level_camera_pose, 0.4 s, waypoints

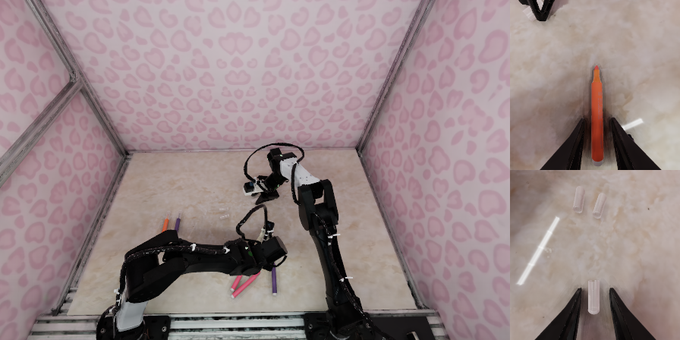R 0 864 572, -58 81 -12, -37 -12 92, 39. L 26 867 349, 20 82 53, 93 1 -36, 38. Camera 881, 0 77 64, 100 1 0
R500716393442581488463488592039 L507717337520582553593501464038

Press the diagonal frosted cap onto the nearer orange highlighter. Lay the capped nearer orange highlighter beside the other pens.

R501720392446583485462493592038 L504721335517585550593504462036
